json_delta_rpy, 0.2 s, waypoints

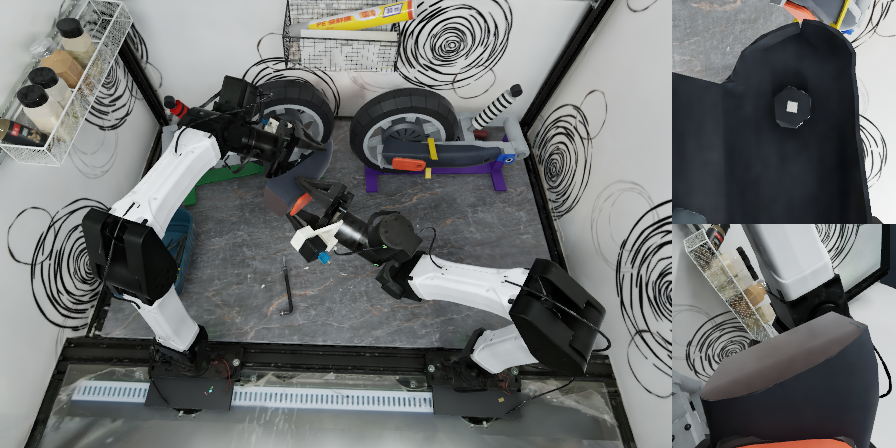R 230 72 343, 42 85 31, 35 -47 81, 56. L 359 51 280, 7 -87 -49, 34 -45 83, 64. Camera -130 -11 886, 49 2 -87, 3 -100 0

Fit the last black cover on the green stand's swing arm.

{"right": {"position": {"x": 0.0, "y": 0.0, "z": 0.2}, "grip": 0.17}, "left": {"position": {"x": -0.2, "y": -0.2, "z": 0.1}, "grip": 0.35}}
